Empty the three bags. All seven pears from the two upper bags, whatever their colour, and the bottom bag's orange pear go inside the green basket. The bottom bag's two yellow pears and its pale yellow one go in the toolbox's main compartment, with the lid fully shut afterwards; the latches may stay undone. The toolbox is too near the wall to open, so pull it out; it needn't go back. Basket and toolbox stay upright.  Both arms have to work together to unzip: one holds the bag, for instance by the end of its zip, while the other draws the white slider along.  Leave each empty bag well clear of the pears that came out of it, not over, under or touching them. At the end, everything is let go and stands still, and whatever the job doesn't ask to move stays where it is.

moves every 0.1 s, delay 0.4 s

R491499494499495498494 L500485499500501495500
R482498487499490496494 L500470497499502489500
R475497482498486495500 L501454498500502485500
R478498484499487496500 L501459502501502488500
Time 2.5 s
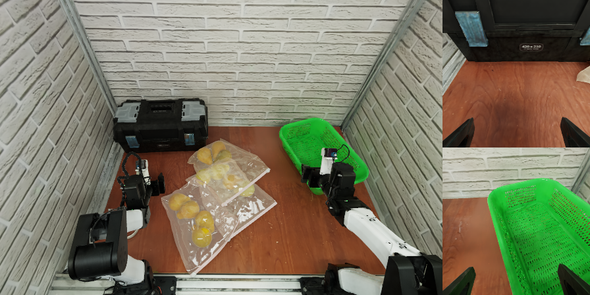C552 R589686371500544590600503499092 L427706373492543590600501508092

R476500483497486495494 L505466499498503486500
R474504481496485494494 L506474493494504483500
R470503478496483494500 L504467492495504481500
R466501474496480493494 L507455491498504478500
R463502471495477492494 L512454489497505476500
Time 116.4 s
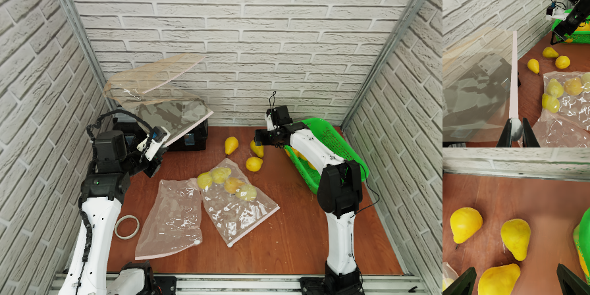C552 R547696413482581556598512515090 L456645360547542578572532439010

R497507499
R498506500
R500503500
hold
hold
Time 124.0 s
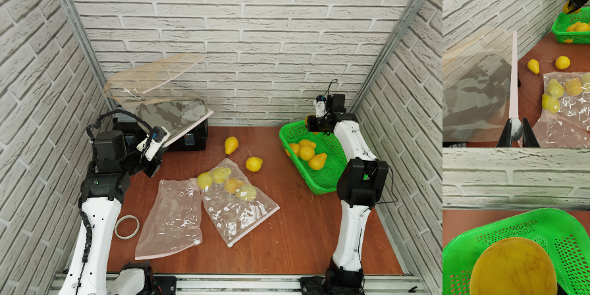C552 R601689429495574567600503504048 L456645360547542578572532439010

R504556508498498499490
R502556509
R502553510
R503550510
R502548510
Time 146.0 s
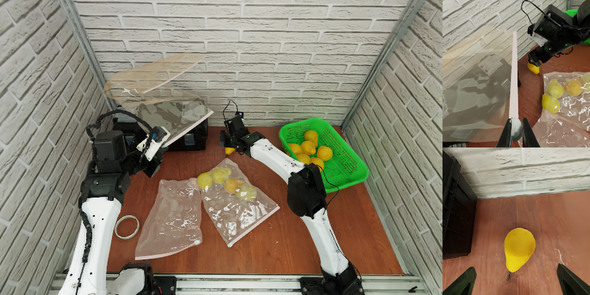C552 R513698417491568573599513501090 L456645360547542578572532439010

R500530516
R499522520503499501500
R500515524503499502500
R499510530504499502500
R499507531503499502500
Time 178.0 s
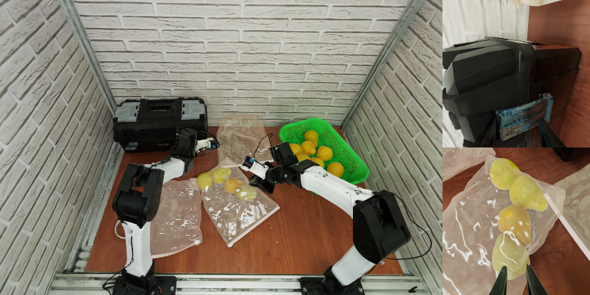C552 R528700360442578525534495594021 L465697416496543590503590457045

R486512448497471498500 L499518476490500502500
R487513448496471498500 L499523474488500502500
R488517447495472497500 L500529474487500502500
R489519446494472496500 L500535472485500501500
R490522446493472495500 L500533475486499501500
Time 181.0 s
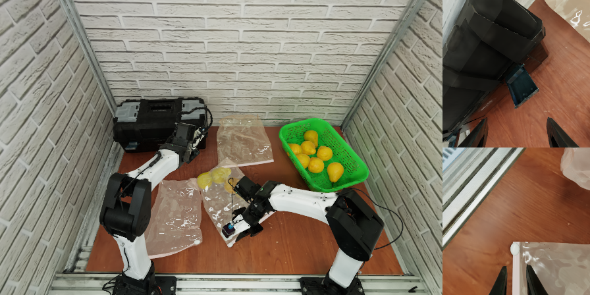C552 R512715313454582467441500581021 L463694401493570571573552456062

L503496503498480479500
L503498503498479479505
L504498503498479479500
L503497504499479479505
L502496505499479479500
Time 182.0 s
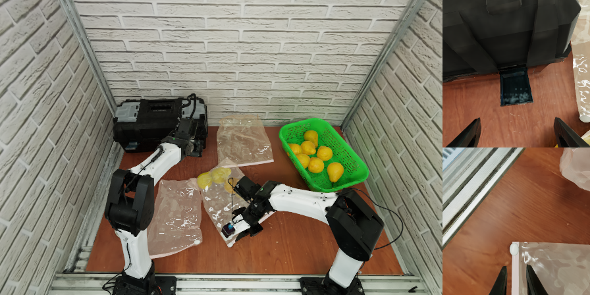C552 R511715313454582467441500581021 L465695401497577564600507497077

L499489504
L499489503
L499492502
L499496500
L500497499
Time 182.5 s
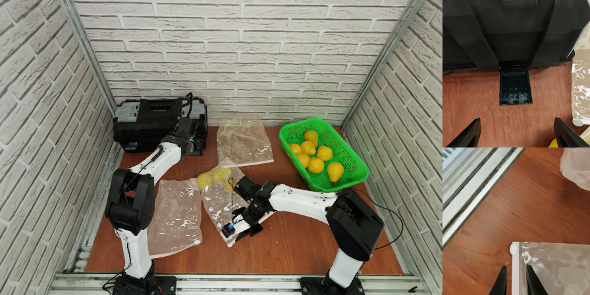C552 R512715313454582467441500581021 L466695402498577564600501503077

L500497500
L500497500
L500496500
L500497500
L500497500
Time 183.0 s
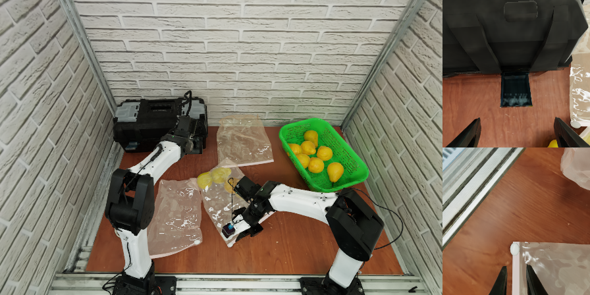C552 R512715313454582467441500581021 L465694402498577564600500504077

L500497501
L500497501
L500497500
L500497500
L500506509
L499514515
L499520520
L500528520
L501529515
L502525512
L502519513
L502516513
L502518512
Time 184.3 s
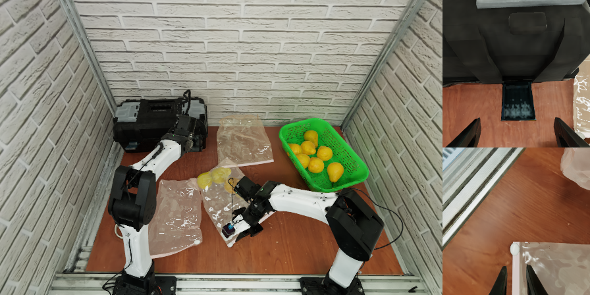C552 R512715313454582467441500581021 L465696406497576565600500505077

L502519510
L502521510
L501520510
L501518508
L501516506
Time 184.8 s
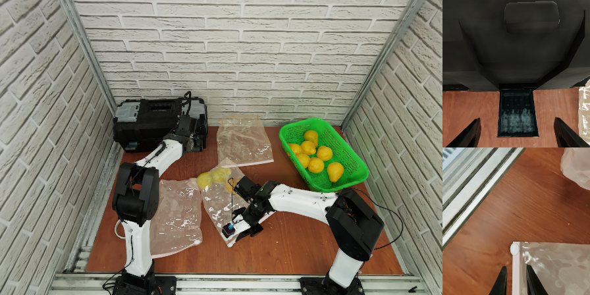C552 R512715313454582467441500581021 L465700410497576565600499505077

L502514504
L502513504
L502514504499502501460
L501513503499502501460
L500508501499501501474
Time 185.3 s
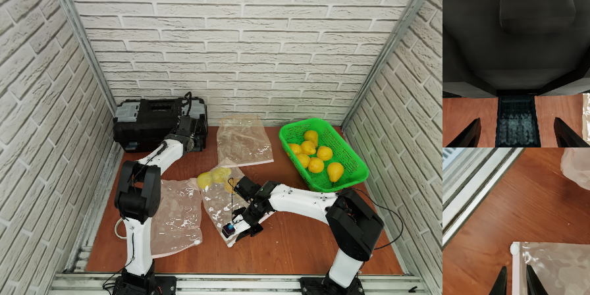C552 R512715313454582467441500581021 L465702411497576565600499505077

L501506501499501501488
L501506501499501501488
L501506501499501501488
L501506500
L500506500
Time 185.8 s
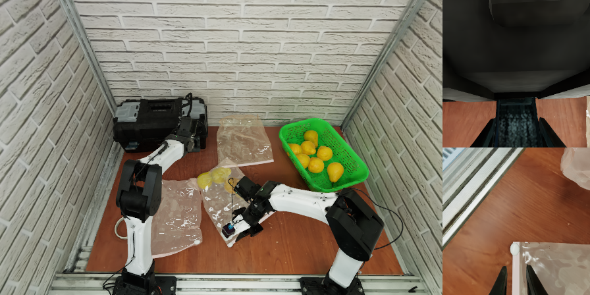C552 R512715313454582467441500581021 L465703412497576565600500505045

L500505500
L501505500
L501505500
L500505499
L500505499
L500505498
L500505498
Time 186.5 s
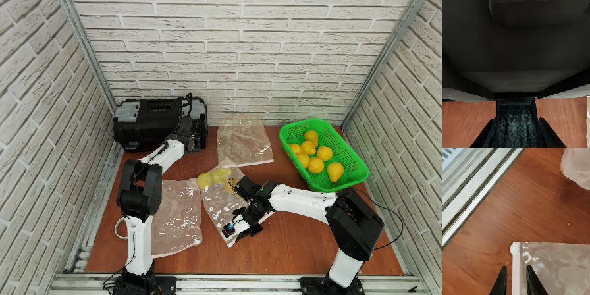C552 R512715313454582467441500581021 L465703413497576565600500505045

L500505498
L500505499
L500505498
L500505498
L500504484
L500504471
L500503457
L500501445495501500490
L498499437493499500490
L499498434492498500490
L498498433492496500490
L497497435492495499490
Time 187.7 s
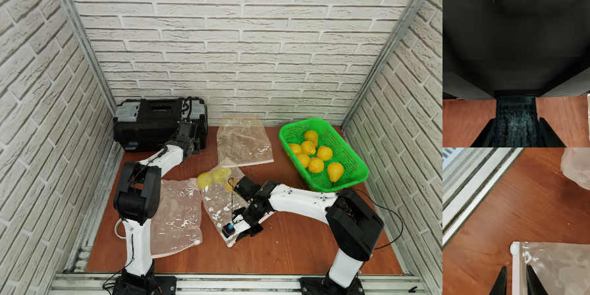C552 R512715313454582467441500581021 L464704410498571571600500503045

L495496436493494499490
L493495437494493499490
L492495451495492499490
L491495466495492499490
L490495479496491499490
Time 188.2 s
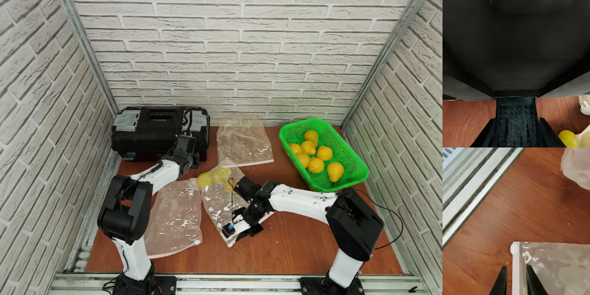C552 R512715313454582467441500581021 L466704392501573569600501498045

L490495482497492499490
L490495482497492499522
L490495483497492499522
L491494485497493499516
L496492493500495499500
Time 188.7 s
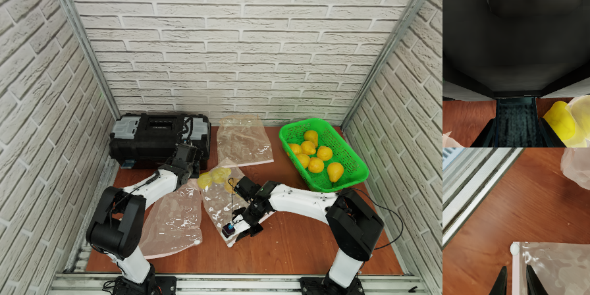C552 R512715313454582467441500581021 L466704383501574567600501497045

L500494498
L501497501
L500478498501495494500
L498457495502489489500
L497437494503484484500
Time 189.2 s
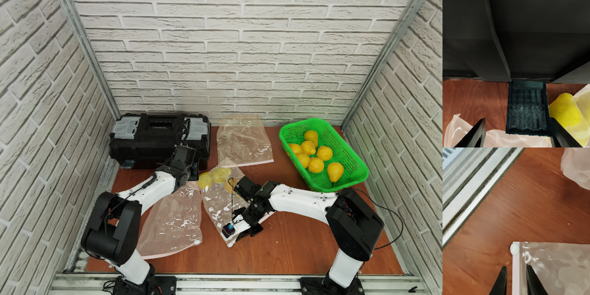C552 R512715313454582467441500581021 L464703378496576564600501504066

L497426496505482481500
L493436497503481480500
L490452497500481480500
L485469505497481480496
L483477512498481480500
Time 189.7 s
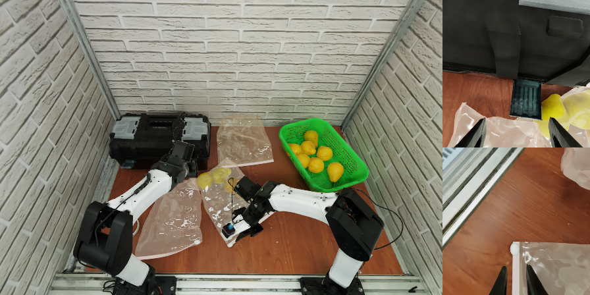C552 R512715313454582467441500581021 L463691376497575566598491515066

L482482521499481479493
L483489527499482479495
L483493531499483479494
L483493532500483479500
L484490533501483479494
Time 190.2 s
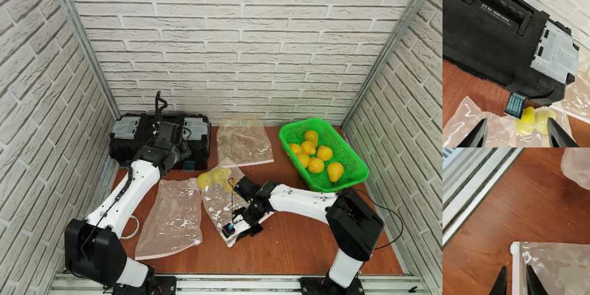C552 R512715313454582467441500581021 L457670378497572569586467539061

L484488533502483478500
L483488534502483478494
L482489533502483478500
L482489533501483479494
L482491533501483479500
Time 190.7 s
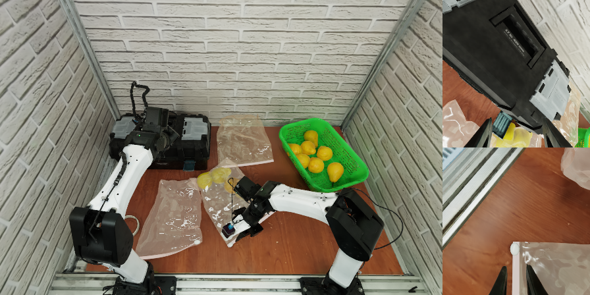C552 R512715313454582467441500581021 L448666388496572569563448558052

L482495534501483478495
L482501532501484479500
L488505524500488484500
L492512520499492487500
L496515518500494490500
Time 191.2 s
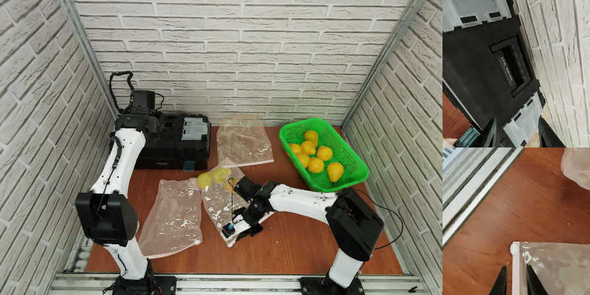C552 R512715313454582467441500581021 L439659400495570571532433567043

L495515519500495491500
L494514520501496493500
L495511520502497494500
L496507520503498495500
L496504519504498495500
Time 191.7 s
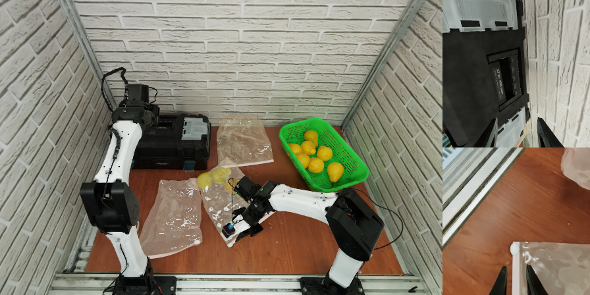C552 R512715313454582467441500581021 L435661407495571570509430571041

L496504520504499495500
L495505519504499496500
L496505518504499497500
L497503516504500497500
L498502514503501498500
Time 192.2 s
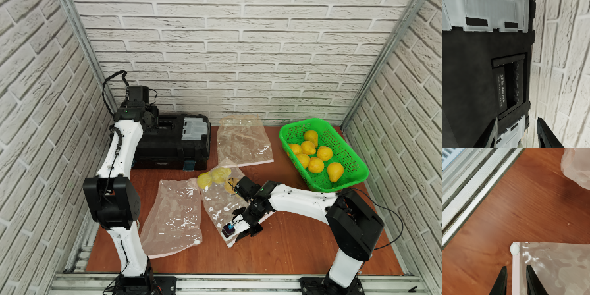C552 R512715313454582467441500581021 L433665410495572569501431572041

L498503513502501499500
L498504512
L498503512
L499502510
L499500506
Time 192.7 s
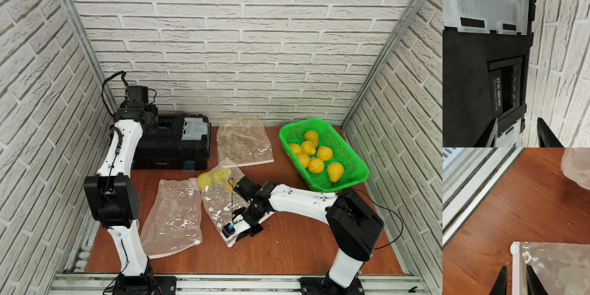C552 R512715313454582467441500581021 L432666411495571570497430571041

L500497503
L501497501
L500498500
L500499500
hold
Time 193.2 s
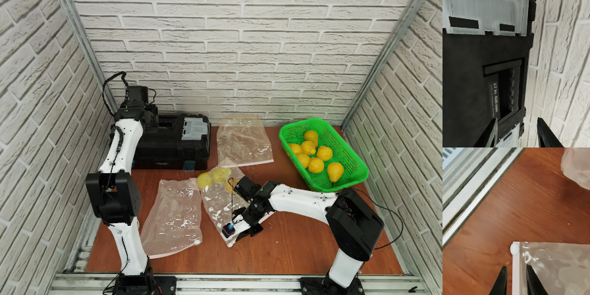C552 R512715313454582467441500581021 L432667414496571570496429571041

hold
L503509510500502500500
L507519521500504500500
L509528528500505500500
L510534526499505500500
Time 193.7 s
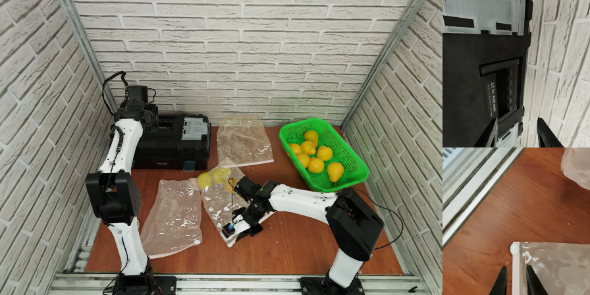C552 R512715313454582467441500581021 L432667414497570571497429570041

L510532522499505500500
L508522517500504500500
L507515514502503500500
L506514511
L506516510
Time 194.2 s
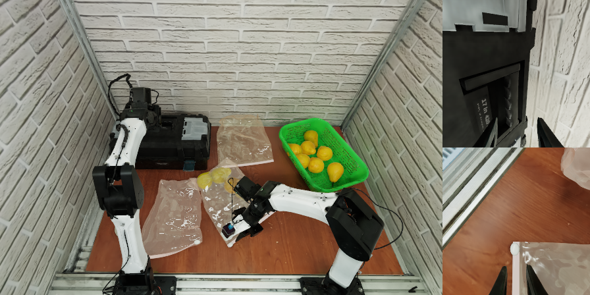C552 R512715313454582467441500581021 L433675422499571570500430571041

L505518506
L505519502
L505518499496500500500
L505516497496500500500
L505515501496500500500
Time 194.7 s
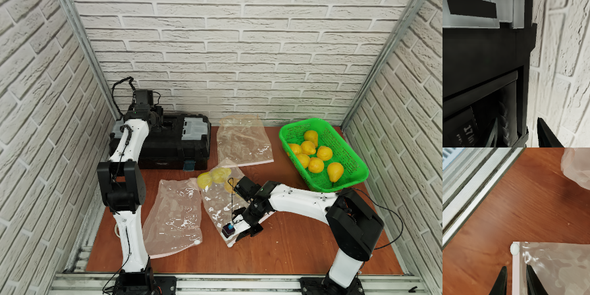C552 R512715313454582467441500581021 L433679427500568573501427568041

L504514505497500500500
L504512508497500500500
L504506509
L504504505
L504504501
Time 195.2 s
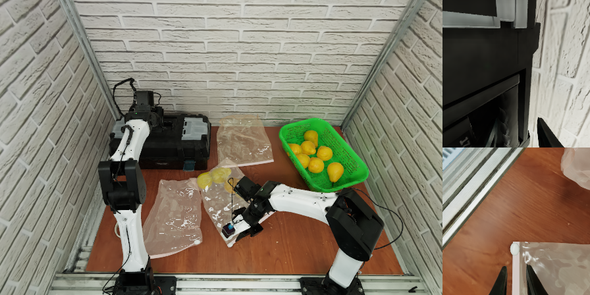C552 R512715313454582467441500581021 L433681428501569573501427569041

L504498501
L504493502
L504488502
L504483502
L504478500
